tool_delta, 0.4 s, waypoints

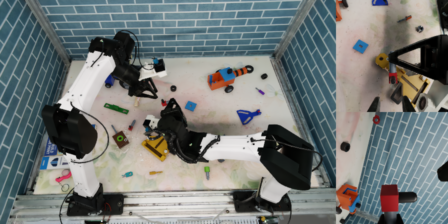R 10 637 422, -4 16 99, -36 -92 14, 11. L -56 598 434, 66 74 -10, 4 -17 -99, 27. Camera 833, -1 86 51, 100 1 0

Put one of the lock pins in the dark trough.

R500499500500500500489 L497502533501499498501
